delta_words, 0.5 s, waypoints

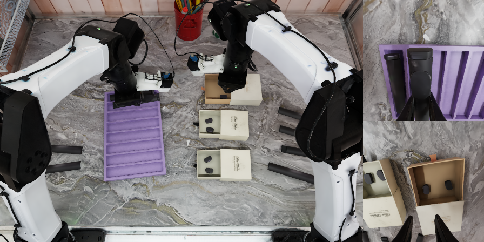R 123 604 374, 0 100 1, 20 -1 98, 31. L -136 631 345, 10 99 4, 14 2 -99, 20. Camera 693, -1 92 40, 100 1 0

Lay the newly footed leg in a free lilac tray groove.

R right 17 down 17 away 8 tipnear 2 ccw 7 tipright 8 open 1 L left 18 down 12 away 11 tipnear 2 cw 1 tipleft 6 close 20
